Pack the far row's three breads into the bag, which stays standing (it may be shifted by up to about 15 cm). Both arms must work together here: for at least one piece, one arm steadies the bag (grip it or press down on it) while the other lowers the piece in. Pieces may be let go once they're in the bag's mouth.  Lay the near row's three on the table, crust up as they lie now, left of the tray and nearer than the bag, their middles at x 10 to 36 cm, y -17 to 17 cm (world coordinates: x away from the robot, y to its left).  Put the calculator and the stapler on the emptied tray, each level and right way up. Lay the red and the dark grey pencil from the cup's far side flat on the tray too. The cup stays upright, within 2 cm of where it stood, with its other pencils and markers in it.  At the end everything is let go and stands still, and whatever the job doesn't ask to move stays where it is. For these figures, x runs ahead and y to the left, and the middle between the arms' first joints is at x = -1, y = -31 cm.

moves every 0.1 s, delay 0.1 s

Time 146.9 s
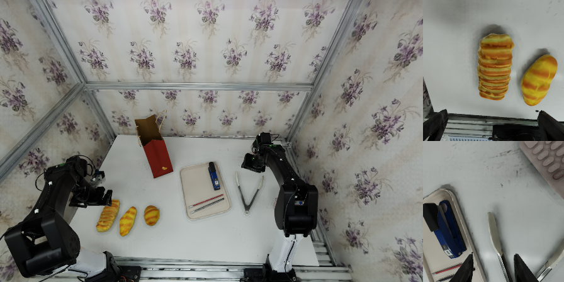C547 R548690383472589536593534488044 L384690329500600496600500502094

R522501505507508514500
R525501505507508515500
R528499507509508515500
R523501506508506514500
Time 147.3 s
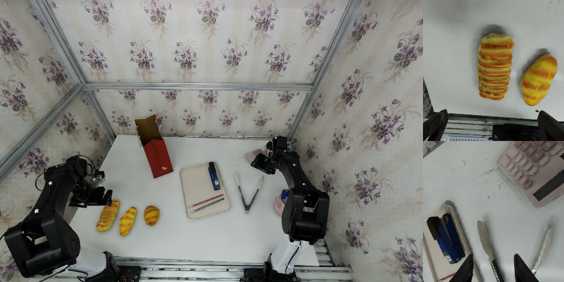C547 R561688384467581548586547481044 L384690329500600496600500502094

R527500505508507514500
R529498506509507514500
R526499505508506513500
R528499506508506514500
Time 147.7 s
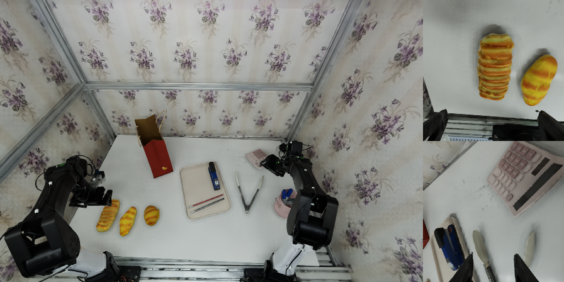C547 R573686384465573558579556476044 L384690329500600496600500502094

R529499507509506514500
R528501507509506514500
R516505505506503511500
R509511508504502510500
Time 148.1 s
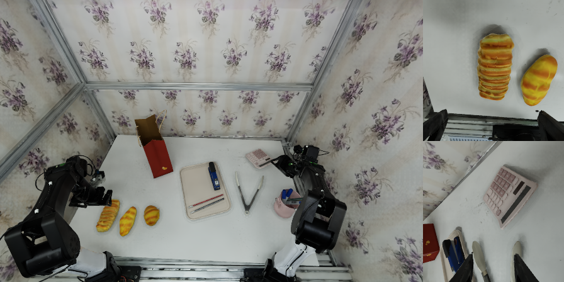C547 R586683385466564569572565475044 L384690329500600496600500502094

R506516510504501510500
R507522511503501510500
R507526509501501510500
R503528509499501508500
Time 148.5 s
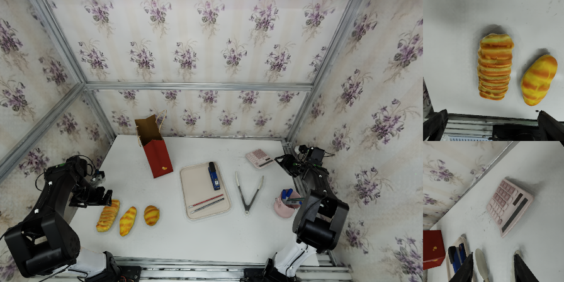C547 R589683388465559573568569477044 L384690329500600496600500502094

R497526508499500507500
R493526507498499506500
R493528506498499506500
R492529506497498506500
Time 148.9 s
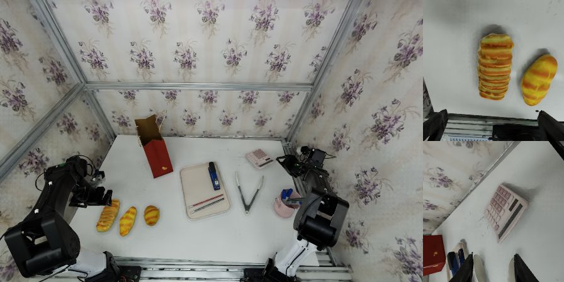C547 R591684389466557575567571477044 L384690329500600496600500502094

R490530507497498506500
R490528505497498505500
R490524504497497505500
R491522502497498505500
